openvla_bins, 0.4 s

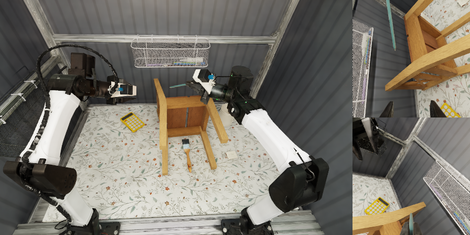R 50 -130 634, -89 -32 33, 38 -91 13, 6. L -171 -97 647, 73 0 68, -7 99 8, 38. Camera 805, 2 -68 -73

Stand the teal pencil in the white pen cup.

162 114 136 117 137 141 0 129 128 128 128 128 128 104
